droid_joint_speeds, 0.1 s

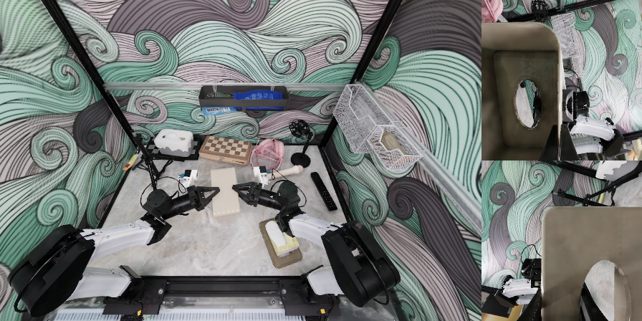R joints 22 85 29 60 -50 79, 287 -46 233, 30 95 4, 25 -3 -97, 34. L joints -31 82 27 62 37 -82, 273 23 245, 37 -92 9, -23 0 97, 2. Camera -58 -63 799, 65 0 -76, 0 -100 0

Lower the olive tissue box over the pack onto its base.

[-0.01, -0.04, 0.05, 0.00, -0.01, 0.02, 1.00, 0.00, -0.05, 0.05, -0.03, 0.01, 0.03, 0.69]
